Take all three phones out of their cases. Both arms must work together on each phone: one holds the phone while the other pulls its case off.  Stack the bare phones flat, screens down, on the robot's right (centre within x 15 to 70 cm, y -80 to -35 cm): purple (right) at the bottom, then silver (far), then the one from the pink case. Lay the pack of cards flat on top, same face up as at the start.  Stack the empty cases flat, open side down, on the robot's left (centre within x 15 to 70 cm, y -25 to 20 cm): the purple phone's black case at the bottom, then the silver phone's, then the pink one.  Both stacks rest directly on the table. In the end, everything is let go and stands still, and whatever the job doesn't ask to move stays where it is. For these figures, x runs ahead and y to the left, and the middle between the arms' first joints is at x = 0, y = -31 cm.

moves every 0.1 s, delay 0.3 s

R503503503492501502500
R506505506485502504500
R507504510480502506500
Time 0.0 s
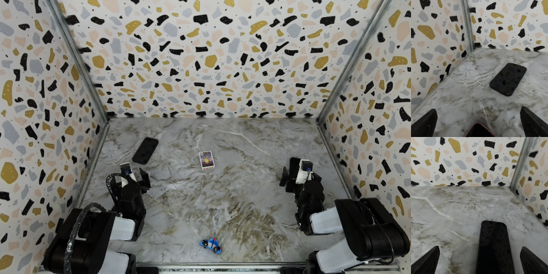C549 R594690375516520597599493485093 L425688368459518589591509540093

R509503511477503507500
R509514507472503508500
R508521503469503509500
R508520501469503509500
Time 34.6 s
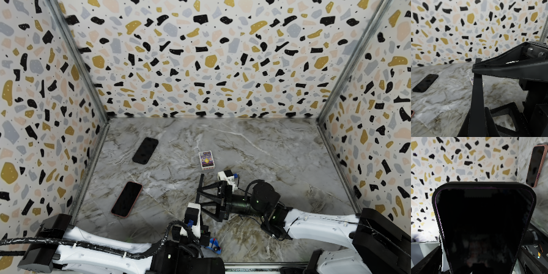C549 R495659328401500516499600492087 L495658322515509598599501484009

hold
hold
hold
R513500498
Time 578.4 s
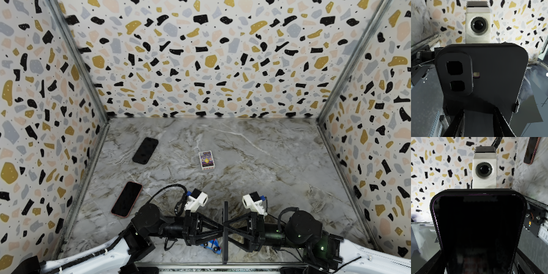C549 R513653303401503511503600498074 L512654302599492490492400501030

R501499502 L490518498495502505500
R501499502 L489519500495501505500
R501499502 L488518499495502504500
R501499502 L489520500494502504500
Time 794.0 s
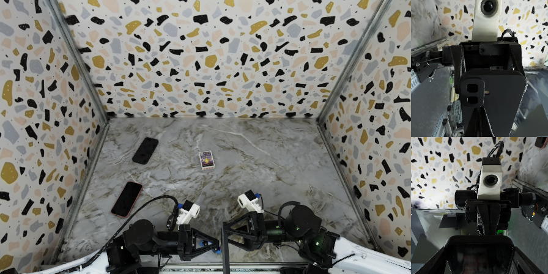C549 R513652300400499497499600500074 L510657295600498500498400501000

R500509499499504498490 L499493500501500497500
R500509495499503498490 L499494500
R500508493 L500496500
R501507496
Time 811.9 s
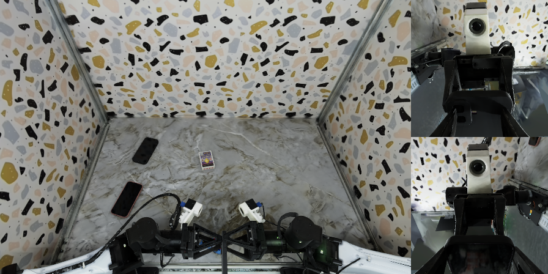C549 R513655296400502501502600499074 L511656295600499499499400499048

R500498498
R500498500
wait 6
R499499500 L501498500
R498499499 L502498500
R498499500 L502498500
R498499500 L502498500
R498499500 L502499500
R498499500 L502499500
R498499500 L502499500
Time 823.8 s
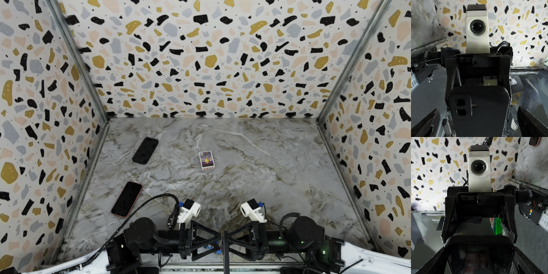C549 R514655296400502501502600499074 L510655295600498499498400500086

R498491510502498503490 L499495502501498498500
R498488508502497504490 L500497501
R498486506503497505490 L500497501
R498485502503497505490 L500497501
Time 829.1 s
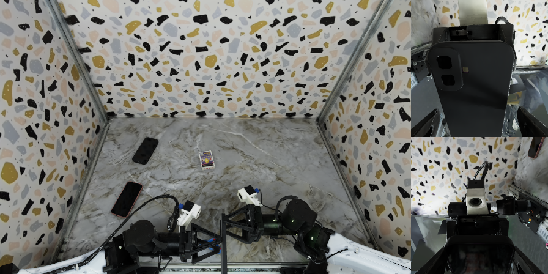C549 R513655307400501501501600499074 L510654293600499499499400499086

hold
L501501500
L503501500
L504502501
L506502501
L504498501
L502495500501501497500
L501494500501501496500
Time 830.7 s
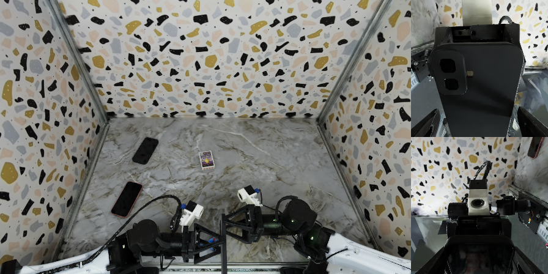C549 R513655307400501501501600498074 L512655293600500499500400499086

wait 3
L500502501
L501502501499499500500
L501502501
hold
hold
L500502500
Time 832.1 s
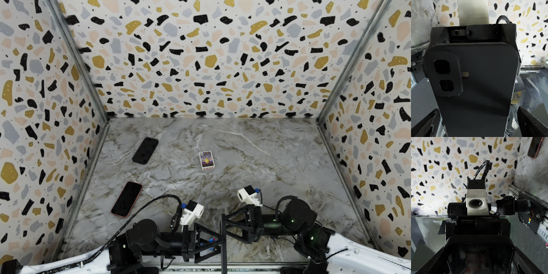C549 R513655307400501501501600498074 L512654293600499498499400499086

L500503500
L500503500
L500502500
hold
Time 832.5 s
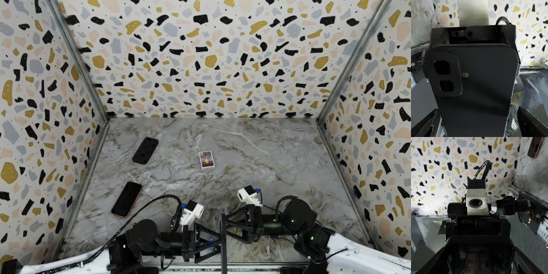C549 R513655307400501501501600498074 L512654293600499499499400500086

hold
hold
L500501500500500500463
L500501500500500500463
L500499500501500500476
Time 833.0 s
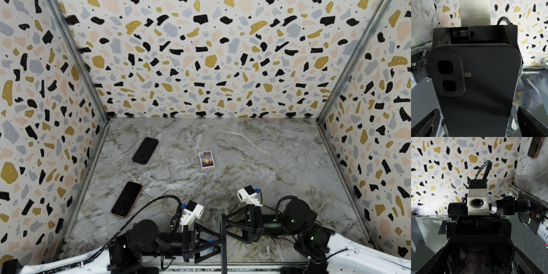C549 R513655307400501501501600498074 L512655293600499499499400500086

L500499500501500500476
L500499500501500500476
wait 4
R501500500500500500514
R500500500500500500514
R500500500500500500512
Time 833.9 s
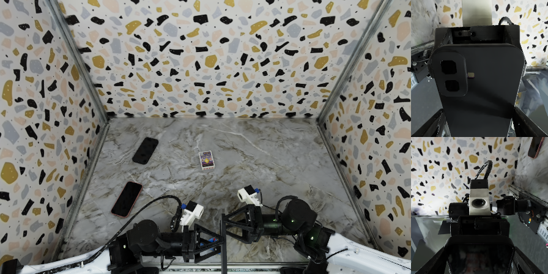C549 R513655307400501501501600498074 L512655293600499499499400500074

L499496499
L499495499
L499495500
L500496500
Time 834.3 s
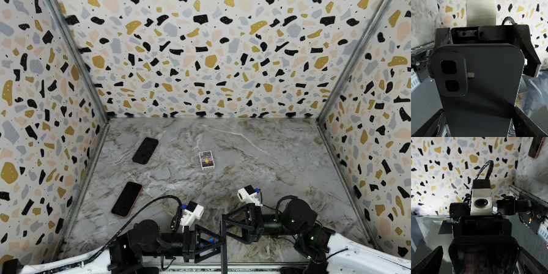C549 R513654307400501501501600498086 L512656293600501499501400500074

L500496500
L500496500
L500496500
L500496500
L500496500
L500496500
L500496500
L500497500
L500497500
L500497500
L500497500
L500497500
R503501500 L500497500
R505501500 L500497500
R507502500 L500497500
R508504500
R506507500
R504508500499499497500 L500503500
R502509499498499497500 L500504500
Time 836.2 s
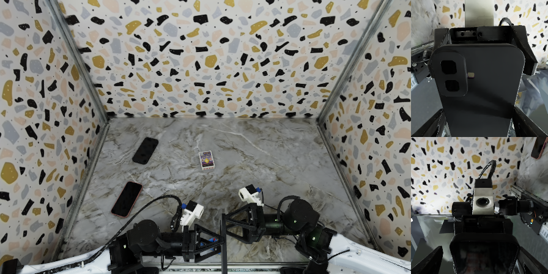C549 R514653307400499501499600500086 L512655293600499499499400499074

R502509499498499497500 L500504500
R502509500499500497500 L500504500
R502508499 L500503500
R501507500 L500503500
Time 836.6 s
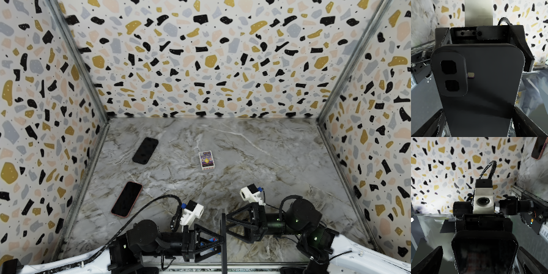C549 R514652307400499501499600500086 L512654293600499499499400499074

R501507500
R500508501 L500497500
R500508501 L500496500
R500506500 L500496500
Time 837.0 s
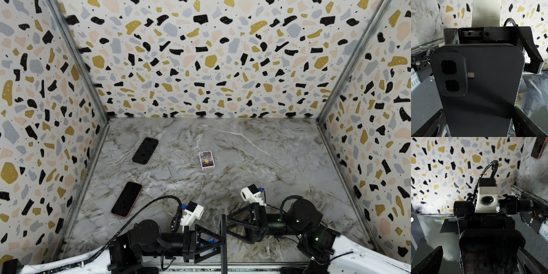C549 R515652307400499501499600500086 L512656293600502499502400500074

R500505500 L500496500
R500503500 L500496500
L500496500
L500496500
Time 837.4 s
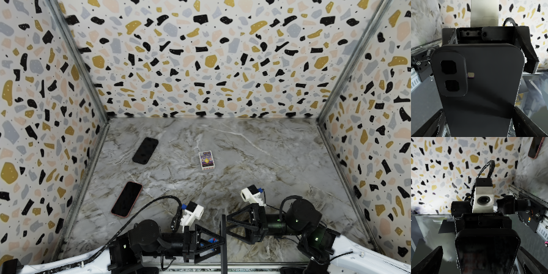C549 R515654307400501501501600499086 L512657293600502499502400500074

L500496500
L500496500
R499500494 L500496500
R499501487499500501500 L500497500
R499501482 L500498500
R500500482
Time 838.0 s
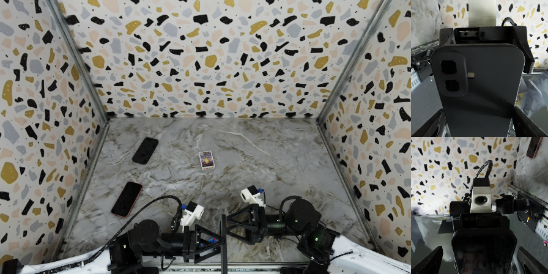C549 R515655307400501501501600499086 L512656293600501499501400500074

R500499491499503501500
R500500494498503501500
R499502495498503501500
R499501492498503501500
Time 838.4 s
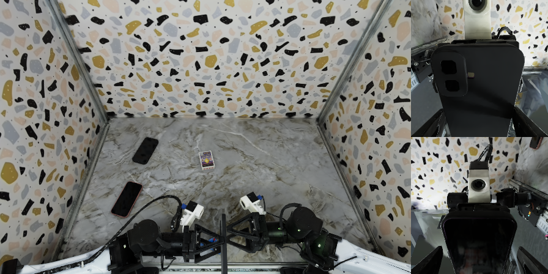C549 R515655300400500498500600500086 L512656293600500499500400500074

R500499495498503501500
R500496497499503502500
R500497497498503501500
R500499494
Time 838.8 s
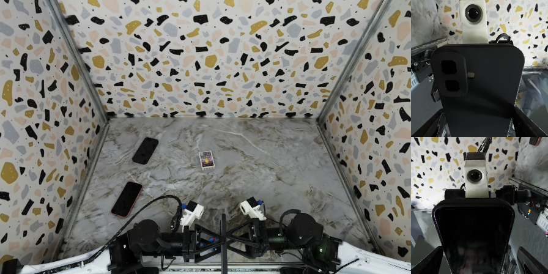C549 R514656297400501498501600500086 L512655293600500499500400500074

R500499493
R500499496498502501500
R500499499498503501500
R500498502498503501500
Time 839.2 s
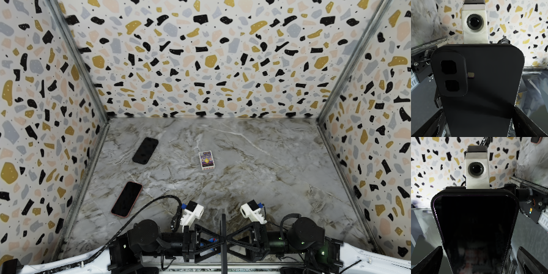C549 R514656294400500499500600500086 L512655293600500499500400500074

R501497502
R501497501
R501497501
R500498500
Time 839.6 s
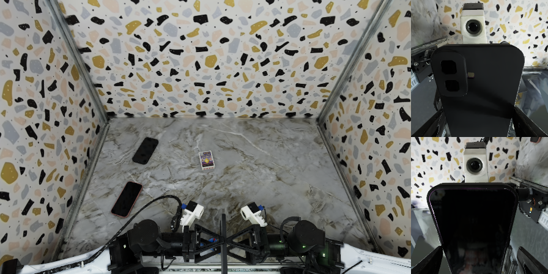C549 R514656294400500500500600499086 L512655293600500499500400500074

hold
hold
hold
hold
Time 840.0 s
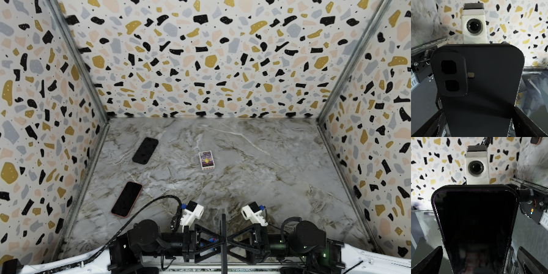C549 R515656294400499501499600498086 L512655293600500499500400500074

R500498499
R500496499501499499500
R500496499
R500496500
R500493499
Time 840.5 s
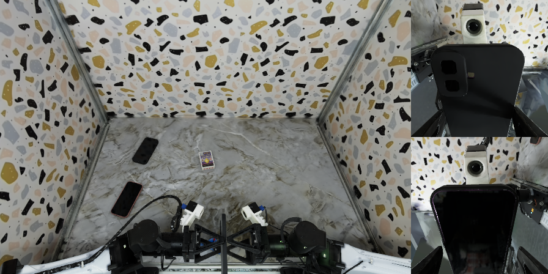C549 R514656294400499501499600498086 L512655293600500499500400500074

R500492499
R500491499
R500491499
R500491499502499502500
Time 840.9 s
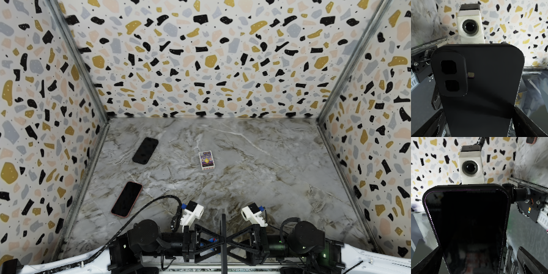C549 R514657294400502501502600497086 L512655293600500499500400500074

R500490499502499502500
R500491499502499502500
R500494499
hold
hold
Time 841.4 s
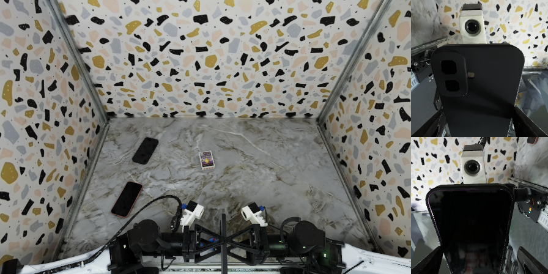C549 R514656294400501501501600498086 L512655293600500499500400500074

hold
hold
R500500501500501500495
R500500501500501500495
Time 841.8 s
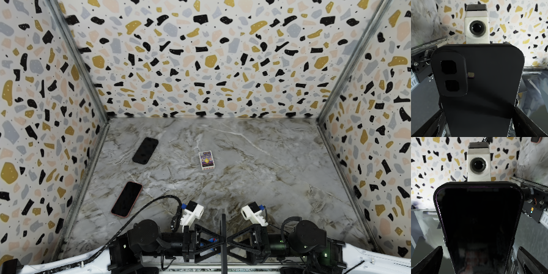C549 R514655293400500500500600499086 L512655293600500499500400500074

hold
hold
hold
hold
hold
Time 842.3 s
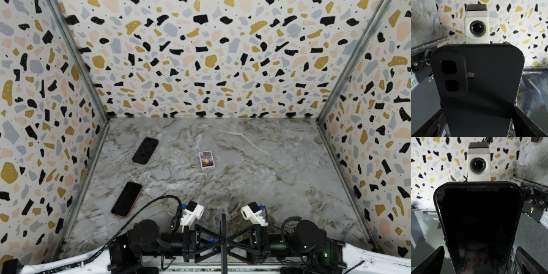C549 R514655293400500500500600499082 L512655293600500499500400500074

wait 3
R498500501
R496500501
R495500501
R494498501
R493496500
R493493500
R495493500
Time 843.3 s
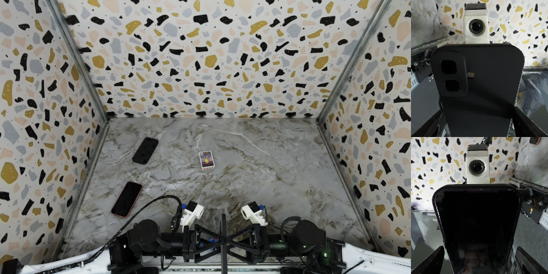C549 R514656294400501501501600498082 L512655293600500499500400500074

R497493499
R498494499
R498495499
R498495499
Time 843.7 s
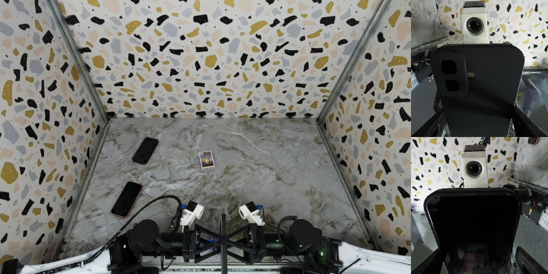C549 R512656294400502501502600498082 L512655293600500499500400500074

R498495499
R499494499
R499495499
R499497499
R499498500
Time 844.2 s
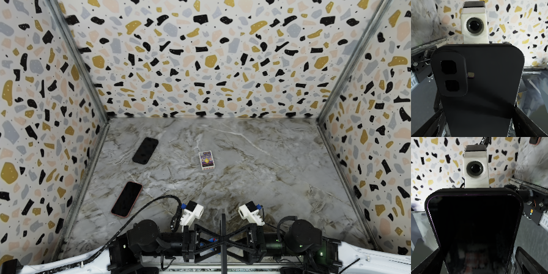C549 R512655294400501501501600499082 L512655293600500499500400500074

hold
hold
hold
hold
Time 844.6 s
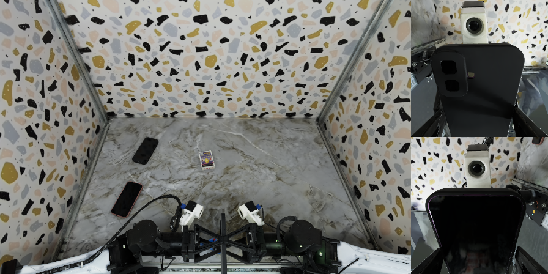C549 R512655294400500501500600499082 L512655293600499499499400499074

R500499499500500499500
R501498499
R500499499
R500503499
R501503499
R501503499
